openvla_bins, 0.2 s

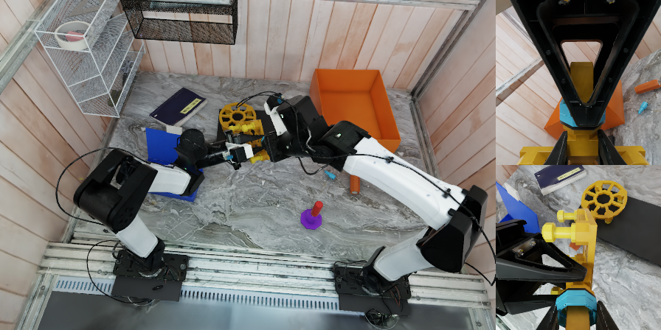R 57 -59 790, -44 -9 89, 86 -32 40, 31. L 35 -61 822, 96 -26 8, 23 95 21, 22. Camera 894, 1 -52 -85

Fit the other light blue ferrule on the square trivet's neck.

129 128 128 129 129 126 79 128 128 128 128 128 128 0
